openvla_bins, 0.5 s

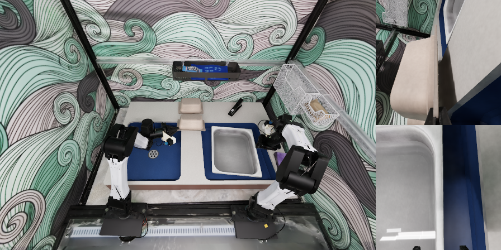R 411 122 855, -13 45 88, 98 18 6, 41. L -67 26 929, 93 -19 33, -3 82 57, 3. Camera 857, 2 -63 -77

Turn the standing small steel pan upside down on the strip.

128 128 127 127 128 128 116 128 143 158 144 126 128 0
